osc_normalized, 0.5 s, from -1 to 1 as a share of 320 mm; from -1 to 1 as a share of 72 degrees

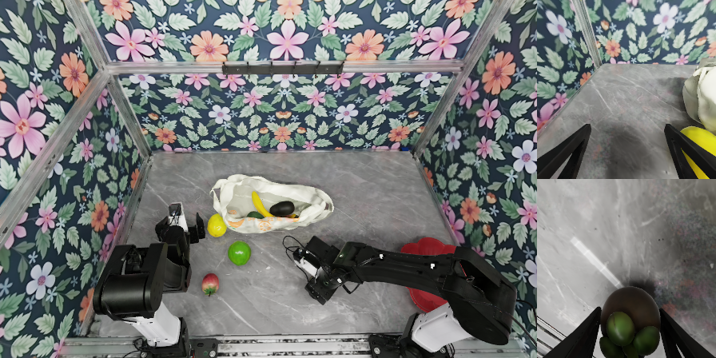R 168 -87 26, 11 13 -99, 74 -67 -1, 70. L 372 346 86, 94 18 -28, 17 -98 -7, 95. Camera -115 69 882, 63 -1 -78, -2 -100 0

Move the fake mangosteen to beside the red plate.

[-0.002, -0.003, -0.005, 0.000, 0.006, -0.001, -0.04, 0.000, 0.000, 0.000, 0.000, 0.000, 0.000, -1.00]
